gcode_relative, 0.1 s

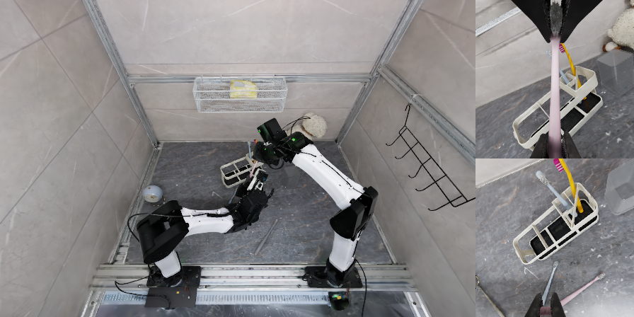R 390 -27 273, 52 28 -81, -11 -91 -39, 9. L 327 10 206, 98 -3 -18, -10 -91 -40, 10. Camera -135 56 877, 65 1 -76, 0 -100 -1

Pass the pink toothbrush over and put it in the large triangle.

T1 G91 G1 X0.1 Y-0.2 Z1.0 A0.5 B0.0 C0.4 S0.0
T2 G91 G1 X0.0 Y0.0 Z0.0 A0.0 B0.0 C0.0 S33.8
